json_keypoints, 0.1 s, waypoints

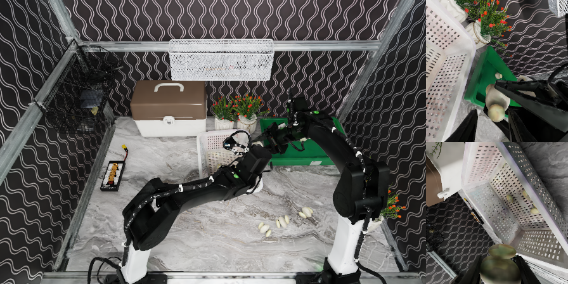R 426 -107 190, 14 73 -67, -54 -51 -67, 39. L 396 -94 196, 87 -30 -38, 18 -54 82, 37. Camera -124 56 884, 63 0 -78, 0 -100 0
{"right": {"points": [408.6, -194.5, 270.5, 441.7, -92.1, 209.8, 410.0, -121.9, 170.5]}, "left": {"points": [291.2, -58.1, 242.4, 400.9, -109.9, 219.9, 390.9, -79.0, 172.7]}}

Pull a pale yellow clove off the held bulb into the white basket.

{"right": {"points": [408.9, -194.2, 270.8, 439.5, -94.0, 207.0, 412.1, -120.0, 173.3]}, "left": {"points": [293.3, -57.4, 243.0, 400.8, -107.8, 215.7, 394.2, -85.5, 180.8]}}
